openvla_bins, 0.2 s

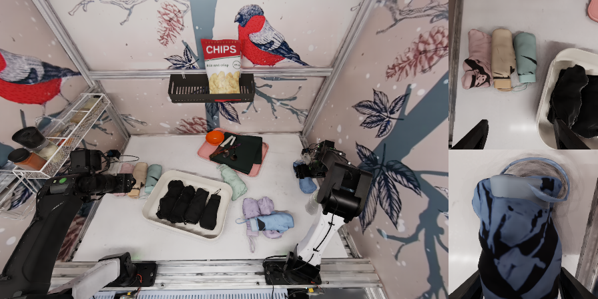R 419 136 880, -3 45 89, 100 -6 6, 71. L -389 127 660, 0 15 99, 100 -1 0, 68. Camera 797, -1 -64 -77

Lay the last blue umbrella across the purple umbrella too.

129 129 129 128 128 128 206 128 128 128 128 128 128 196
